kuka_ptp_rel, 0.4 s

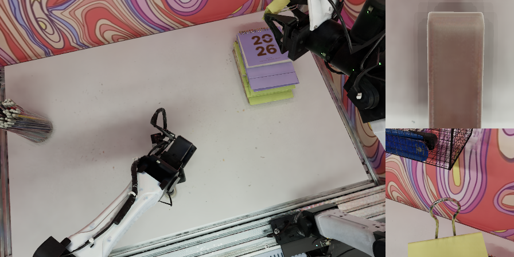R joints 1 83 90 -26 -20 -9, 439 -249 400, 90 33 -29, 36 -93 4, 49. L joints -50 107 70 -49 -10 -49, 245 61 28, 15 5 -99, 1 -100 -5, 24. Camera 142 4 790, 28 -7 -96, -25 -97 0

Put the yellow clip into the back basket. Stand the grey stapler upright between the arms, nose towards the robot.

R: PTP_REL {A1 3.77, A2 5.73, A3 4.65, A4 11.19, A5 1.38, A6 4.33}
R: GRIP(37.5)
L: PTP_REL {A1 -0.03, A2 0.31, A3 -0.01, A4 0.20, A5 0.05, A6 0.11}
L: GRIP(11.3)
